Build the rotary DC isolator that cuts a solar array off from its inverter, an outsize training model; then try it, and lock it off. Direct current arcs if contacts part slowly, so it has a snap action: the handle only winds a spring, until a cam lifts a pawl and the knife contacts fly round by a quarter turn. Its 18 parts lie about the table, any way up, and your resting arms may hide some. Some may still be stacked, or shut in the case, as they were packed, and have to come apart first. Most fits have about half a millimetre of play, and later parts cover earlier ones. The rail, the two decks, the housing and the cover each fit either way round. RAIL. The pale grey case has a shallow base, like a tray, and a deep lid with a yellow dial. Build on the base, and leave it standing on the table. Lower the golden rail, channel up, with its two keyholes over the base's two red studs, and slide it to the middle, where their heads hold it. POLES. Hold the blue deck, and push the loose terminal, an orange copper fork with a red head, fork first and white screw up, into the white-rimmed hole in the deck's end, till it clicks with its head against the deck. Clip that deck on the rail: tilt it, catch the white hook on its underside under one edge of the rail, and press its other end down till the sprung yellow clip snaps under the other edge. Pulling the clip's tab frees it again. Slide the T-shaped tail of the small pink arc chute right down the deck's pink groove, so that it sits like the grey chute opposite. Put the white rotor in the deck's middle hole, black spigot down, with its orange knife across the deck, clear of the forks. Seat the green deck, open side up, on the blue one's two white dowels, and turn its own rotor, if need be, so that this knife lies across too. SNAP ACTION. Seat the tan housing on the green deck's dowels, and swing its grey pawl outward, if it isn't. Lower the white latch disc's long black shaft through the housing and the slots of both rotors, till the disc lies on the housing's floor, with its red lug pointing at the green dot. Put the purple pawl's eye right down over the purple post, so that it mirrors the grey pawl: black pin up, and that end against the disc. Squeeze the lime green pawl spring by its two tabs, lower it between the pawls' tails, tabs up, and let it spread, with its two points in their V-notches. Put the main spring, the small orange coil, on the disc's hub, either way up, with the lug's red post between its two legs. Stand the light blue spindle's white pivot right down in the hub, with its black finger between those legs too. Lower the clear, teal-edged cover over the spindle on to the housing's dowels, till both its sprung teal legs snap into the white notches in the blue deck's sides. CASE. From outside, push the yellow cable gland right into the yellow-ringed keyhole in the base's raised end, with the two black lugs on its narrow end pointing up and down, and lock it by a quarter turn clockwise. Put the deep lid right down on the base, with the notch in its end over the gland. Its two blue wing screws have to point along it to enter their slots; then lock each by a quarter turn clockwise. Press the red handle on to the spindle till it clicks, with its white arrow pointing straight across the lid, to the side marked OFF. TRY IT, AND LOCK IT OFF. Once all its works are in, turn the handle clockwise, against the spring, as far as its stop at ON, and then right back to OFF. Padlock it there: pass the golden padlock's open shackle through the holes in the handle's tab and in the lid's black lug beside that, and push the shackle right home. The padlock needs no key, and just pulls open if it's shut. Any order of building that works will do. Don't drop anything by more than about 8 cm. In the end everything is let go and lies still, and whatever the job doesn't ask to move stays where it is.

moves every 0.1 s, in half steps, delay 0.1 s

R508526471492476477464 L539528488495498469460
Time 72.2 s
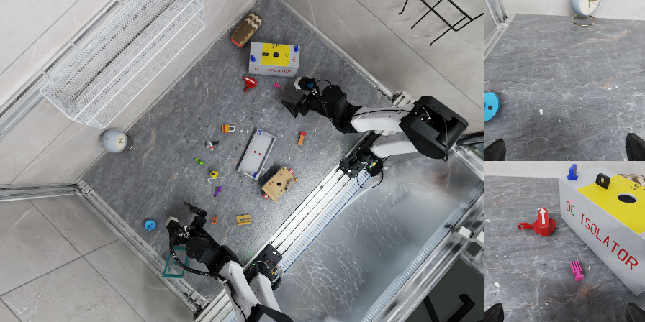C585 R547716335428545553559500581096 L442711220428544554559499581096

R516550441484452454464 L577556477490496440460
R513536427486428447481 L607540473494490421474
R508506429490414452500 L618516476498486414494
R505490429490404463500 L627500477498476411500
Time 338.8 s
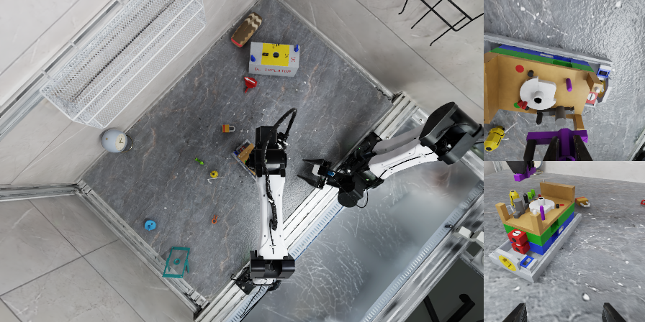C585 R556715262411532533535500594060 L519699263501600499580498441013

L522522523506534497500
L512526516504520499500
L507518510503512497500
L506512506503506497500
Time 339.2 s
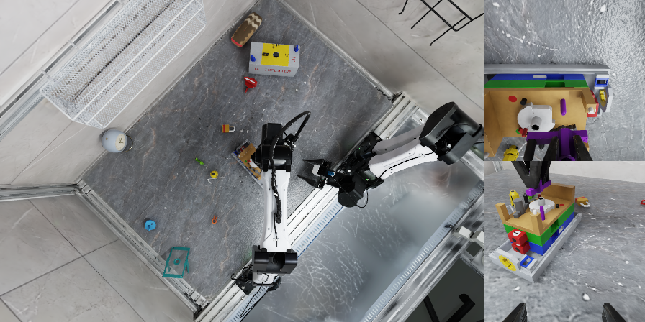C585 R556715262411532533535500594060 L522702265501600499570498428012

L507504507503504497500
L507504507
L506502506
L507502504
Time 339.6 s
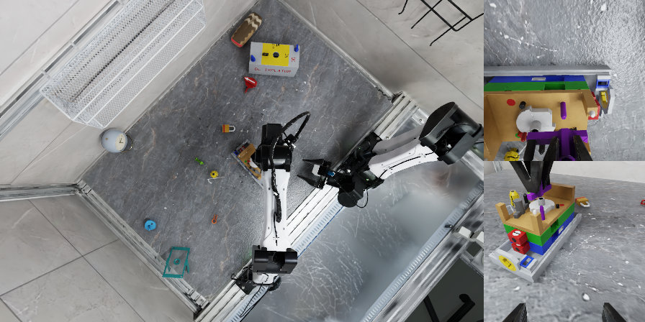C585 R556715262411532533535500594060 L522703266501600499569498428013

L507502504
L506502503
L504502502
hold
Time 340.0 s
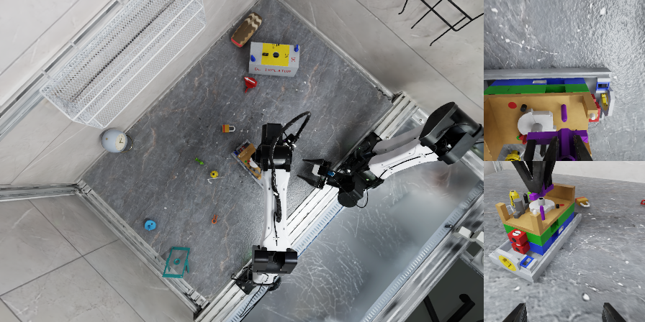C585 R556715262411532533535500594060 L523703266502600500568498427013

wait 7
L497502500501502501500
L496504501
L496508501501504504500
L496506501
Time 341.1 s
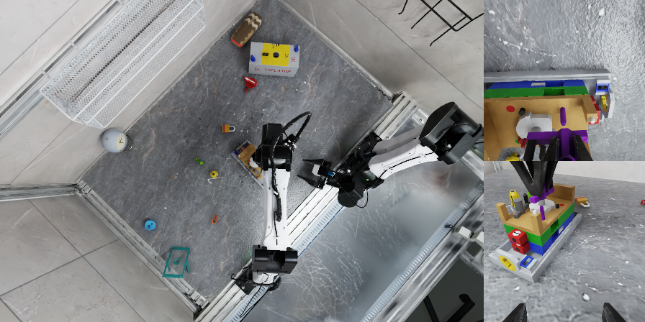C585 R556715262411532533535500594060 L523704266503600500568498426013

L494508500
L493508498501504504500
L493504498
L492498500
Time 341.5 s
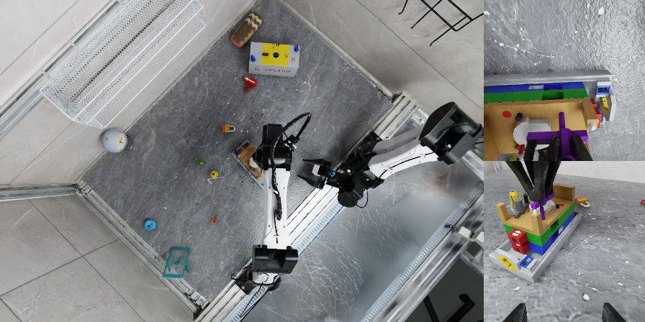C585 R556715262411532533535500594060 L523706266503600499566498425013

L493494501
L493494501
L493494498
L494494500
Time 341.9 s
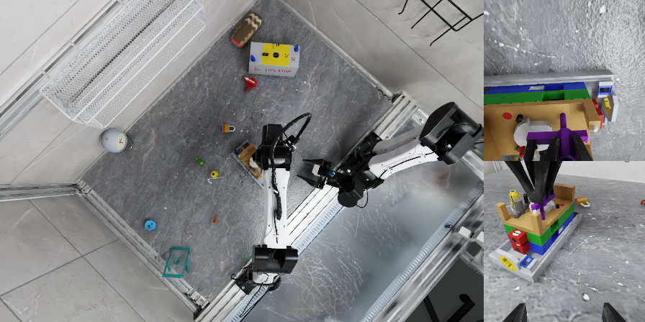C585 R556715262411532533535500594060 L523707266502600499566498425013

L496492498
L499490501
L500492500
L500492500
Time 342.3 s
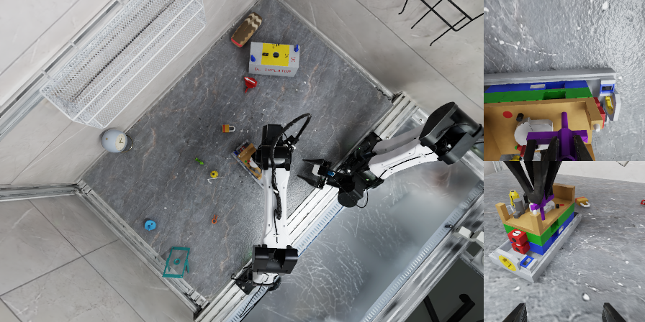C585 R556715262411532533535500594060 L522707266501600499566499425013

L500492500
L500492500
L500492500
L500492500
L500496500
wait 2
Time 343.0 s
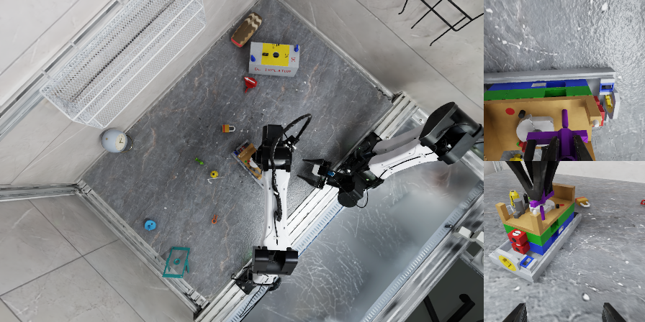C585 R556715262411532533535500594060 L522706266501600500566500425013

hold
L500504500
L501508501
L501514501
L501520501
L501522501
L501524504
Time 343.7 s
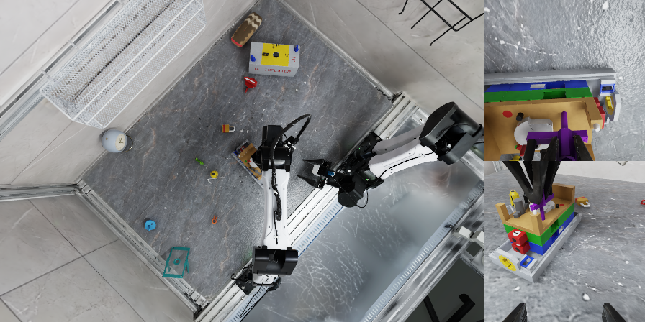C585 R556715262411532533535500594060 L522707266501600500566499425013

L501522504
L501524501
L501518504
L501518501
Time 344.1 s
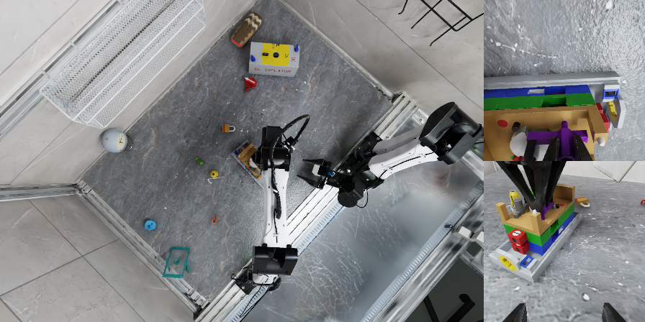C585 R556715262411532533535500594060 L522710266501600500566500425013

L500518500
L501518499
L500512500
L500506500
